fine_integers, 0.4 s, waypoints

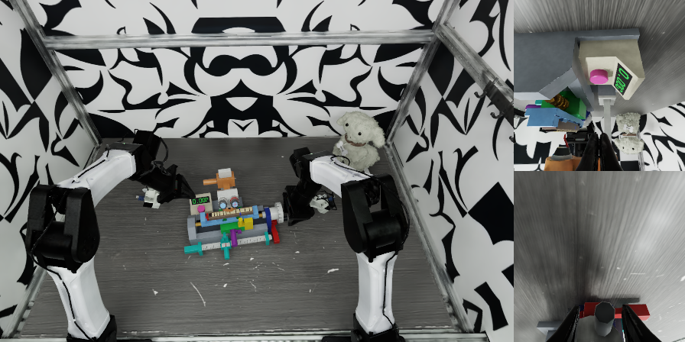R 366 -153 45, -5 27 -96, -99 -16 1, 40. L 397 143 123, 7 -63 -77, 99 11 0, 0. Camera -130 -47 861, 64 -1 -77, -1 -100 0
36607,-15325,4546,-22433,19181,3272,3968,39660,14322,12272,17080,19060,-6132,0

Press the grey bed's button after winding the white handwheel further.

36622,-16479,7183,-22431,19216,3306,3987,39668,14332,12269,17080,19059,-6131,0
